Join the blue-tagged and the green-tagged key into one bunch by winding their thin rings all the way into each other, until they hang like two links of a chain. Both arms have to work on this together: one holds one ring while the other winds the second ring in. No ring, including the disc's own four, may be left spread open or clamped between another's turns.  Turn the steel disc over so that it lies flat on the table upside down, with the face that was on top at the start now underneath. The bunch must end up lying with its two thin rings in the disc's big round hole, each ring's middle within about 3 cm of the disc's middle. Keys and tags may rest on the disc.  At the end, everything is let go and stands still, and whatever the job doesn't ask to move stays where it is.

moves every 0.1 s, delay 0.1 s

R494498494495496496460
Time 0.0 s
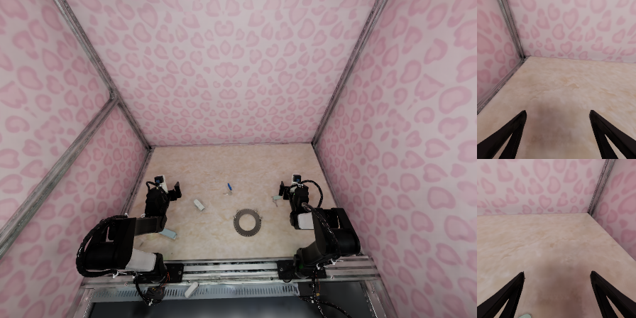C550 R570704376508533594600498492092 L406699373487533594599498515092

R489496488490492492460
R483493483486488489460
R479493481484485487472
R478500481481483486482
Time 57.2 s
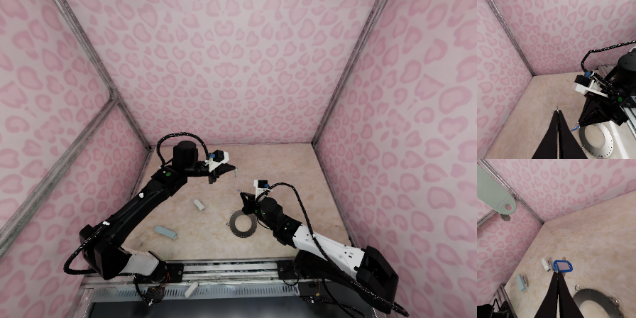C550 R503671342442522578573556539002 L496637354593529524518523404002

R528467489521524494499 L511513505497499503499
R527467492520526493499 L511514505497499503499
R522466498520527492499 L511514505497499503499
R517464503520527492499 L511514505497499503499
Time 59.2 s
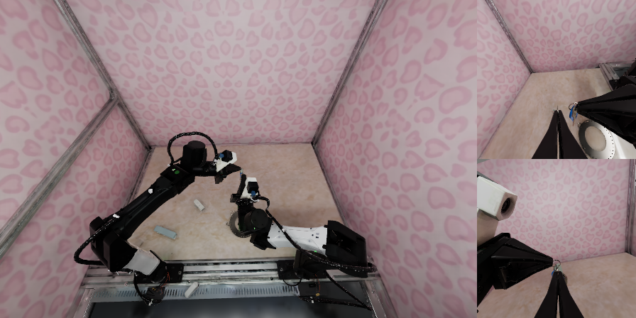C550 R504642348495482598597523509002 L501641356591533523517521404002

R495497504
R496497504
R496497504
R497497503
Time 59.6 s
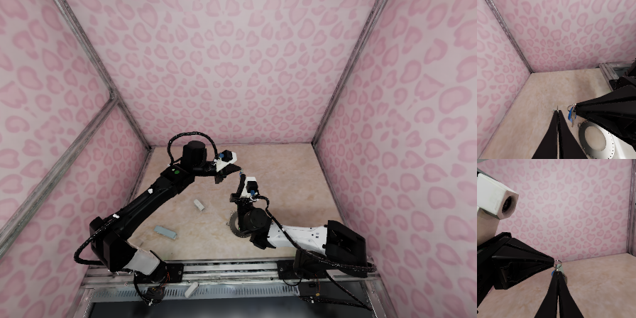C550 R503642349494482598597522510002 L501641356591533523517521404002

R498499502
hold
hold
hold
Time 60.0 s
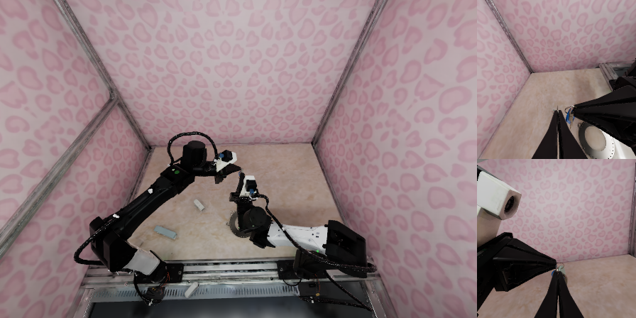C550 R503642349492482598597521511002 L501641356591533523517521404002

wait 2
R502500502499501498499
R503500504497502494499
R504501505496503491499
R505501505496503490499
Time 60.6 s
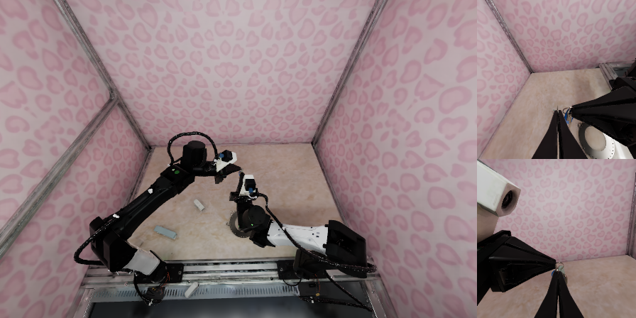C550 R503643351493485599598516510002 L501641356591533523517521404002

R505500503497503493499
R505499501499502496499
R504497499
R505497499
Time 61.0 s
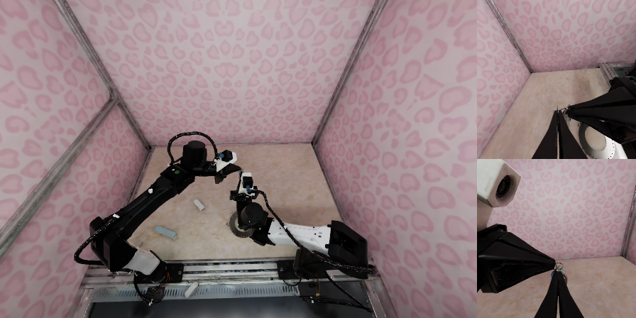C550 R503643352493487599599511508002 L501641356591533524517521404002

R505497499
R505496499
R504497498
R504497498
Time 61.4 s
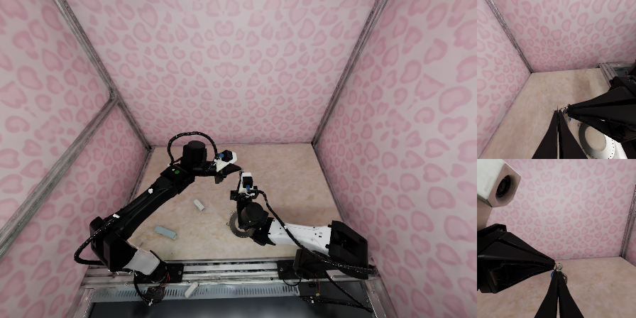C550 R503643351494487599599511508002 L501641356591533524517521404002

R502499499
hold
hold
hold
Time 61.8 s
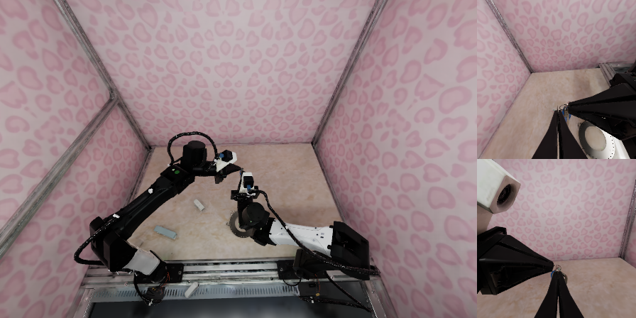C550 R504642351494487599599510508002 L501641356591533524517521404002

hold
hold
hold
hold
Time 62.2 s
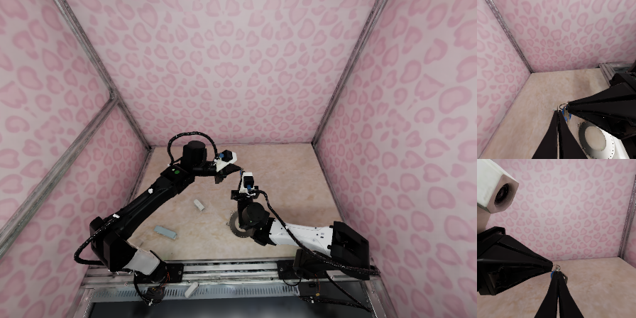C550 R504642351494487599599511507002 L501641356591533523517521404002

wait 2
R499501501
R498502501
R497502501
R496503502
R497503502
R497503501
R497502501
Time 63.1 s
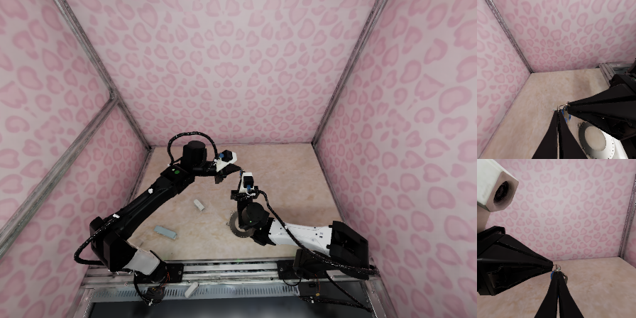C550 R504643351495487599599511507002 L501641356591533523517521404002

R497501501
R498502501
hold
hold
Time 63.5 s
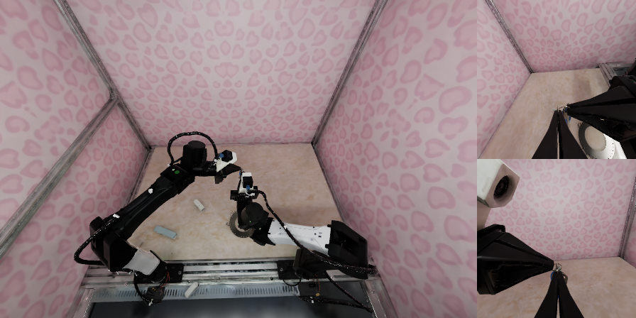C550 R503643352494487599599510507002 L501641356591533523517521404002

hold
R499499500
R499498501
R499497501
R499497501
R499497501
R499497501
R499497501
R499497501
R499497501
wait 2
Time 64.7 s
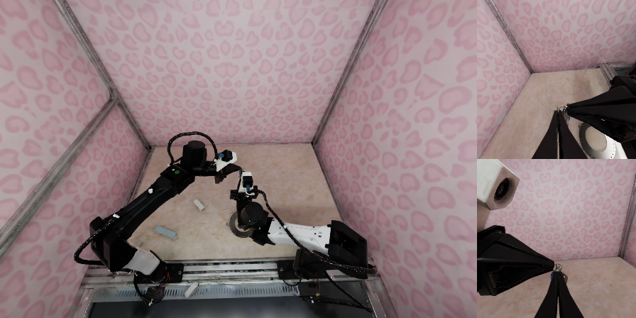C550 R503643352495487599599511507002 L501641356591533524518521404002

L500501499
L500501499
L500501498
L500501498
L500501499
L500501498
R500500500 L500501498
R501500500 L500502499
R502500501
R502500501
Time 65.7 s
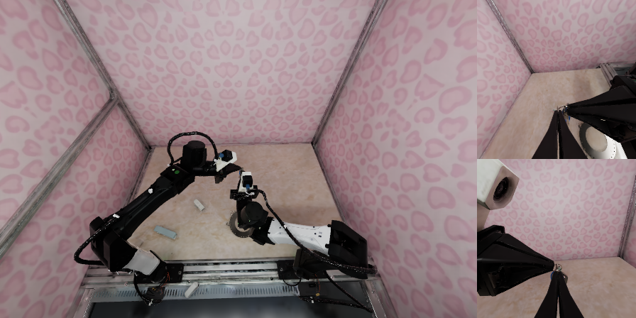C550 R503643352495487599599510506002 L501641356591533524518521404002

R502500500 L500501498
L500501498
L500501498
R502499499 L500501498
L500501498
R502499499 L500501498
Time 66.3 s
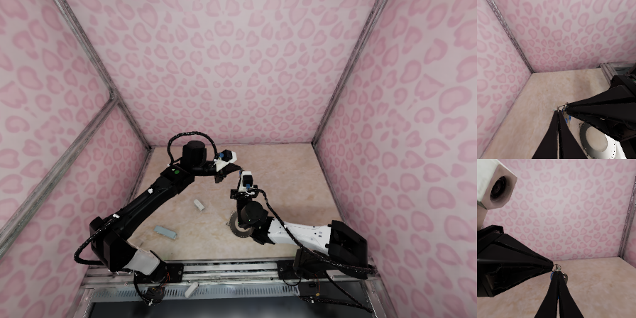C550 R504643352495487599599510507002 L501641356591533524518521404002

L500501498
L500501498
R501502500 L501501498
R501504500
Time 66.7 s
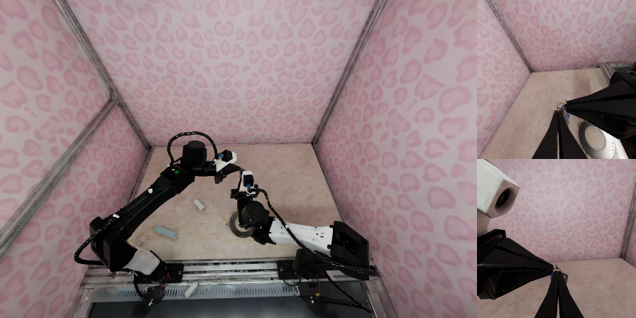C550 R504641352493486599599511508002 L501642356591534523517519403002

R501505500 L501497501
R501505500 L501496502503499498499
R501505500 L501496502503499498499
R501505500 L501496502503499498499
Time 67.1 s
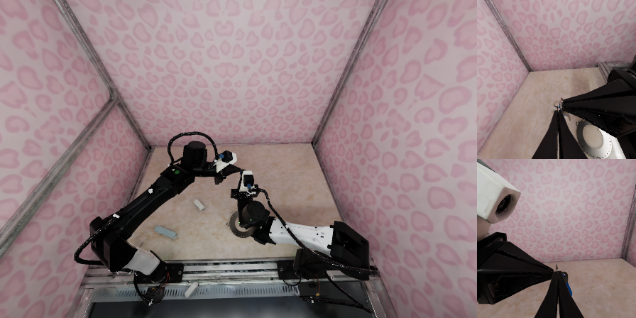C550 R504642352493486599599511508002 L501643355591534522517519403002

R500503500 L500494502502499498499
R500503500 L500494502
R500503500 L499494502
R500503500 L499495502
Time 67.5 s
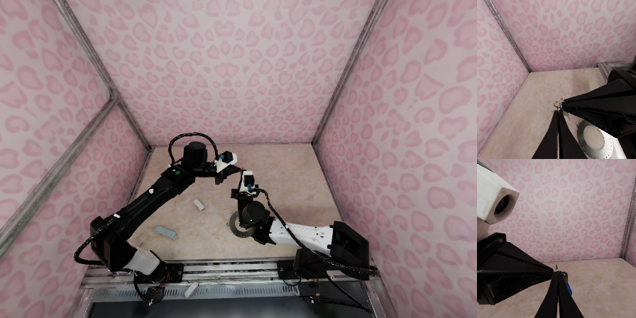C550 R504641352494486599599512508002 L501642355591534523517520403002

R500504500 L499496502
R500504500 L499496502
R500504501 L499496502
R499503501 L499496501
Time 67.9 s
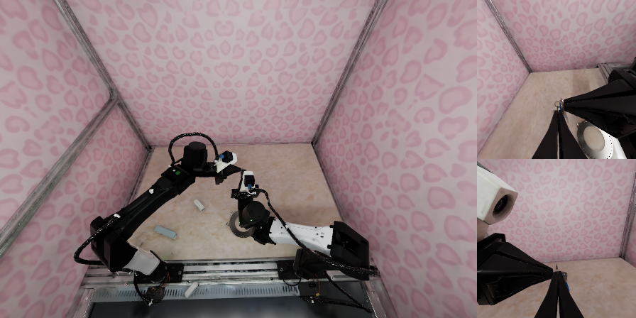C550 R504641352495486599599512507002 L501642355592533523517519403002

R499503500 L499496501
R499503500 L499496501
R499503500 L499497501
R500502501 L499497500
R500502500 L499498499
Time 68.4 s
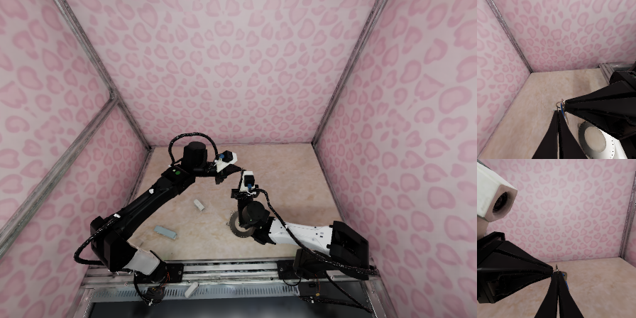C550 R504642352495486599599512507002 L501642356591533524518520404002

L499498499
L499498499
L499498498
R499501500 L499498498
R499502499 L499498498
R498502498 L499498498
R498502497 L500498498
R498502498 L500498498
R498502498 L501498498
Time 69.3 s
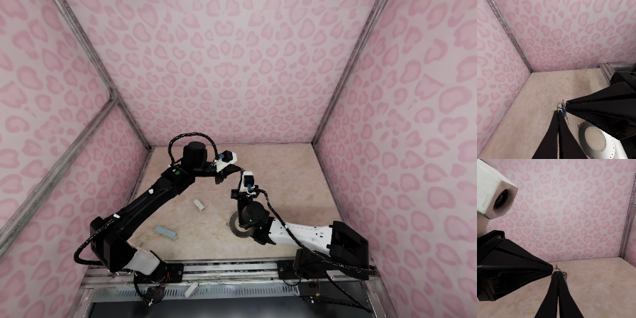C550 R504643352494487599599510507002 L501641356592532524518521404002

R500497499 L501502500
R501495499 L501505502
R501494499 L501505503
R501494499 L501505503
